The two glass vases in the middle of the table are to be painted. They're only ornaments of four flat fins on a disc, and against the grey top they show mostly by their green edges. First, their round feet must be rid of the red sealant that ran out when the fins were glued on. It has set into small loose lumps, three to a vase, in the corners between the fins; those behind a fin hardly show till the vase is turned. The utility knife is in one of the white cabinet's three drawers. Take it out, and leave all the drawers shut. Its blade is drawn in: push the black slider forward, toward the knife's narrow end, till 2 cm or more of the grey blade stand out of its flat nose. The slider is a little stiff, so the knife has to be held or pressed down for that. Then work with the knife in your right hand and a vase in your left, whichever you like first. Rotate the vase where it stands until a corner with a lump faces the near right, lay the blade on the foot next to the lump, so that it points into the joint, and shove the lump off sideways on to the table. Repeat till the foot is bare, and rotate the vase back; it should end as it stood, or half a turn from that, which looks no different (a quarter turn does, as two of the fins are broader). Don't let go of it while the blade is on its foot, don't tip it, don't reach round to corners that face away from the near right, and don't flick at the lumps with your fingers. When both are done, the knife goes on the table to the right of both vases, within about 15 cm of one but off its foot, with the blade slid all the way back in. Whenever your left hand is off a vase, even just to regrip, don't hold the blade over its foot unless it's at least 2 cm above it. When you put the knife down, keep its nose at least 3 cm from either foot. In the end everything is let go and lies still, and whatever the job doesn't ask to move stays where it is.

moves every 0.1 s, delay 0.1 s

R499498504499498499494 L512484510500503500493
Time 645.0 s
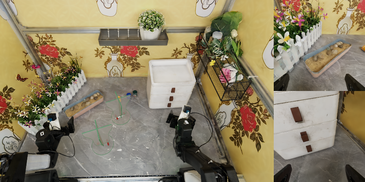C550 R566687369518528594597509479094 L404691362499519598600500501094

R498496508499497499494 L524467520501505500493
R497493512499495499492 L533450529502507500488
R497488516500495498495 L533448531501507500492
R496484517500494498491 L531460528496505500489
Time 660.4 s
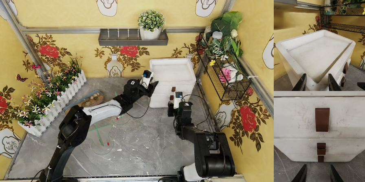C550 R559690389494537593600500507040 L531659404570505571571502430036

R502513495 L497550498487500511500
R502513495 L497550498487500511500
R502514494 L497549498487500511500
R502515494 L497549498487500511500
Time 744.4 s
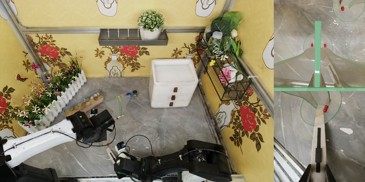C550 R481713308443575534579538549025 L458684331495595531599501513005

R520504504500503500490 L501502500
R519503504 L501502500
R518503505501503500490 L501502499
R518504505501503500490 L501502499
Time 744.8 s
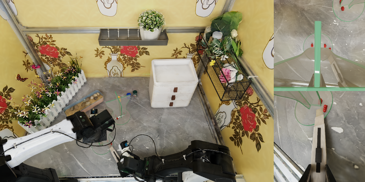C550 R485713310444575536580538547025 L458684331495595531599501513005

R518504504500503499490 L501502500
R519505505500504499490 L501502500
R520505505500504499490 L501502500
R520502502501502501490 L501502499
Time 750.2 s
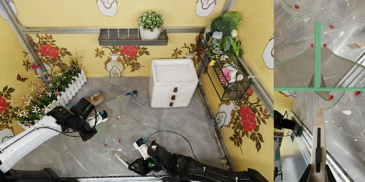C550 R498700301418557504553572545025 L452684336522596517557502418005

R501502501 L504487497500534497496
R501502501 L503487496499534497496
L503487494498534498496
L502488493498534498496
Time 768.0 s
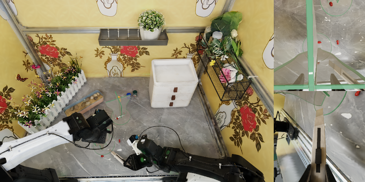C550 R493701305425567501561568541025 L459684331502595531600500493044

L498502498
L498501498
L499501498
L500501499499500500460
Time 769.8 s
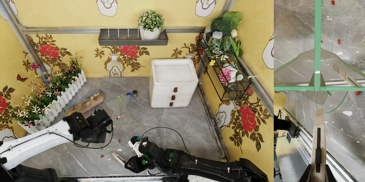C550 R494698301426567503561566545025 L458684330500596529600502494005

R485499496521506498490 L500485503503506498496
R484511502522508499490 L501486506504513497496
R483515507521509501490 L500487506504517497496
R486515510518510503490 L500487505504518496496
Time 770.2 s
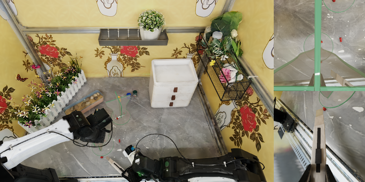C550 R491702294430571512562552558025 L457684330500596527599503489005

R489503512513509505490 L500487505504522496496
R489490512509508508490 L501488506504525495496
R490484512506506509490 L502488507505528495496
R492487508504504507490 L504489507505530495496
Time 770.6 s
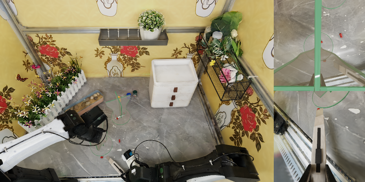C550 R489707295432570522566545561025 L455683331505597525596503471005

R495491506503503505490 L505489507505532495496
R496493505503503504490 L506489507505532494496
R498494504502503503490 L506489507504532494496
R499496503502502502490 L507489506504533494496
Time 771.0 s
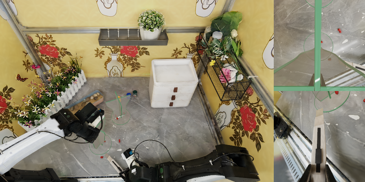C550 R488705296430566525565546560025 L452683333511597523586502448005

R500498501 L508489506504533494496
L509490505504534494496
L510490505504534494496
L510490506504534494496
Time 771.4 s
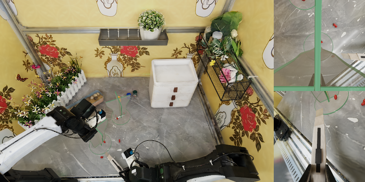C550 R488705297429565527565546560025 L451683334517597517569501427005

L510490507503533494496
L510490507503533494496
L511490506502534494496
L510490504502534494496
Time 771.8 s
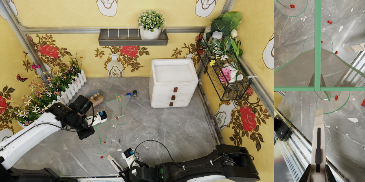C550 R488704297429565527565547560025 L450684336522597512547501412005

L511490503501531494496
L510490501501529494496
L510489499501521494496
L510489497501514494496
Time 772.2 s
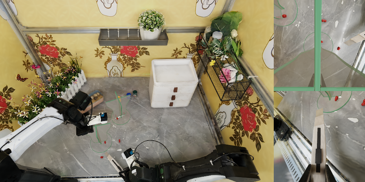C550 R488704297429565527565546560025 L450684339525597506523500403005

L510489496501509494496
L510489498500506494496
L510489498500504494496
L510489499501504494496
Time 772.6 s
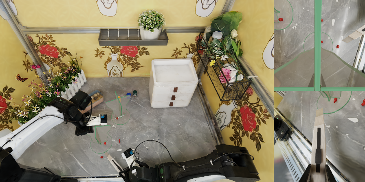C550 R488704297429565527565546560025 L450684338525597504516500401005

L510489500501503494496
L509490502502502494496
L507491504503501495496
L505494504503500497496
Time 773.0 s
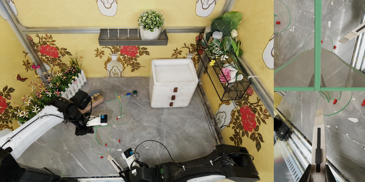C550 R488704297429565527565546560025 L451682337528596501513497401005

L503496504503500498496
L502496504503499498496
L501497504
L501497502
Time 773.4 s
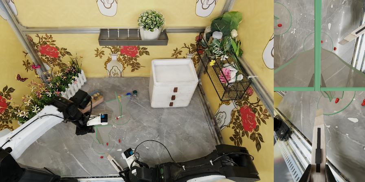C550 R488704297429565527565546560025 L452682337530596501513498401005

L500498501
hold
hold
hold
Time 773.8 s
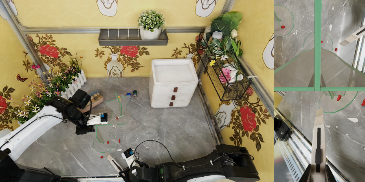C550 R488704297429565527565546560025 L452681338531595504512500401005

hold
R496503505499501498490 L499505499
R493505509499503496490 L499508499499500501496
R490505511499504495490 L498511499
R488498509499503498490 L498510498
R487493508500503501490 L498510497
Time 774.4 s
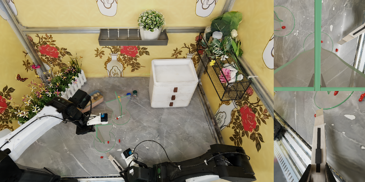C550 R488708298433569528569542559025 L453682338531595504513500401005

R488494508500502501490 L498509498
R488496510500503500490 L498509498
R486495511500503500490 L498509498
R485494511500503501490 L498510498
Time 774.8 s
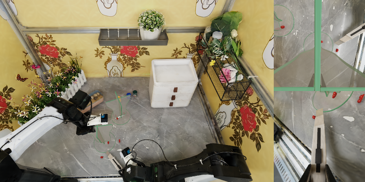C550 R487709299435570529571541557025 L453683338531595504513500401005

R486494509500503501490 L498509498
R489494507 L498508497
R490493505 L498507497
R491492505 L498507497
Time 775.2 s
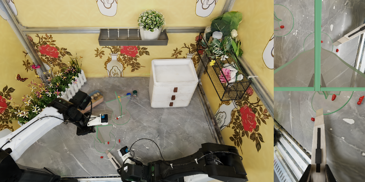C550 R485709301437572530573540556025 L453683338531595504513500401005

R491492505 L498507497
R491492505 L498506497
R493493504 L498505498
R496497502 L498504498
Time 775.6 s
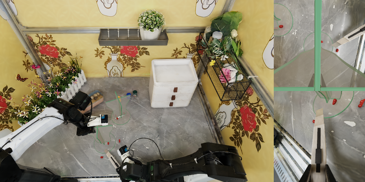C550 R483708302437571531573541555025 L452684338531595504513500401005

L498504498
L499504498
L499504499
L499503499
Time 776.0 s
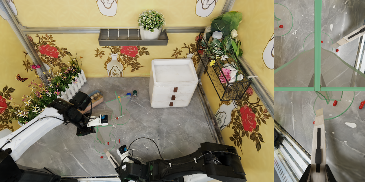C550 R483708302436571531573541555025 L452684338531595504513500401005

L498503499
L499503499
L499503499
L499503499
L499503499
L499503499
L499503499
L499503499
L499503499
L499503499
R500505504499501498490 L499503499
R500509507499502496490 L499503499
R500509506499502496490 L499503499
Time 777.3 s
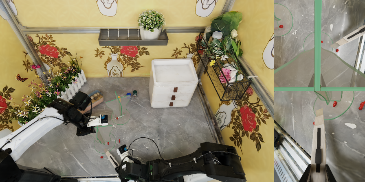C550 R483708303437571532573541554025 L452684338531595504513500401005

R498508504499501496490 L499503499
R496505504499501497490 L499503499
R496506505499501497490 L499503499
R496506505499501497490 L499503499
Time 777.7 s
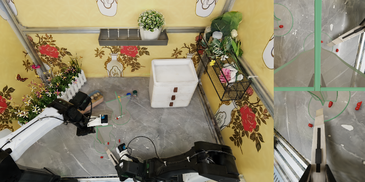C550 R482710305440573533576538552025 L452684338531595504513500401005

R497506504499501497490 L499503499
R496506504499501497490 L499503499
R497504502 L499503499
R499503500 L499503499
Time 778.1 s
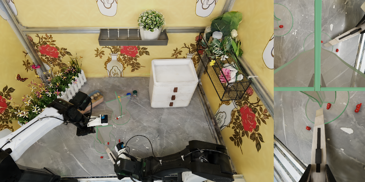C550 R480712307443574535578537550025 L452684338531595504513500401005

R501503498 L499503499
R501503498 L499503499
R501503498 L499503499
R502503498 L498503499
R501502498 L498503499
R501502498 L499503499
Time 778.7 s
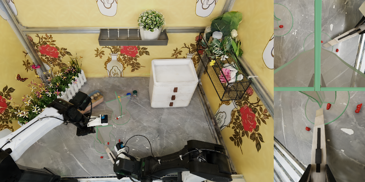C550 R480712307443575535579536550025 L452684338531595504513500401005

R501502498 L499503499
R502502498 L499503499
R502502499 L499503499
R502501499 L499503499
L499503499
L499503499
L499503499
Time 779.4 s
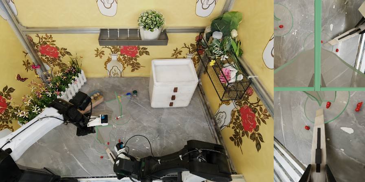C550 R480712307444576534579536550025 L452684338531595504513500401005

L499503499
L499503499
R501500502 L499503499
R501500504500501500490 L499503499
R503500506500502500490 L499503499
R504501508 L499503499
R506501509500503500490 L499503499
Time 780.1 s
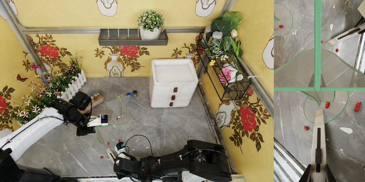C550 R481713308444576534579536550025 L452684338531595504513500401005

R508501508500503500490 L499503499
R512502505 L498503499
R515502504500502500490 L498503499
R519504504500503500490 L499503499
